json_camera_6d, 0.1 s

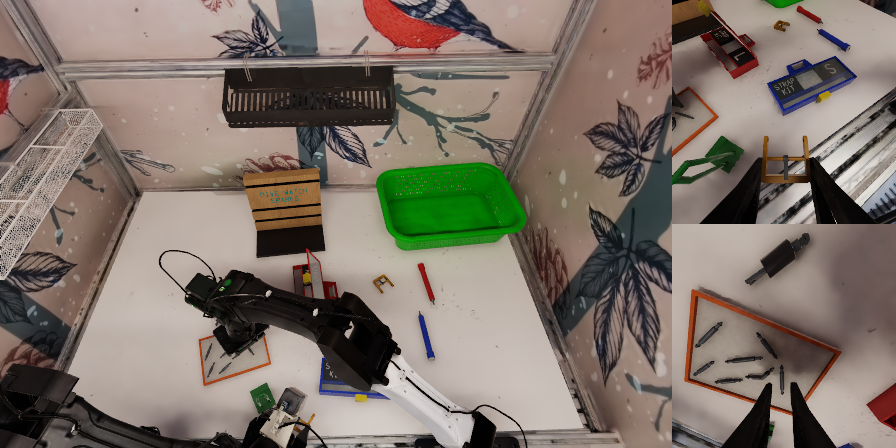R -204 269 873, -8 60 80, 75 -49 44, 16. L -77 374 721, 39 -7 92, 86 40 -33, 46. Camera 876, -1 -63 -77
{"right": {"position": [-0.204, 0.269, 0.873], "rotation": [-0.654, -0.636, 0.410, 0.752, -0.489, 0.442], "gripper": 0.016}, "left": {"position": [-0.077, 0.374, 0.721], "rotation": [0.338, -0.916, -0.218, 0.856, 0.395, -0.334], "gripper": 0.046}}

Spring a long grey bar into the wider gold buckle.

{"right": {"position": [-0.204, 0.279, 0.883], "rotation": [-0.661, -0.629, 0.410, 0.747, -0.492, 0.447], "gripper": 0.015}, "left": {"position": [-0.077, 0.374, 0.721], "rotation": [0.337, -0.916, -0.217, 0.856, 0.394, -0.335], "gripper": 0.000}}
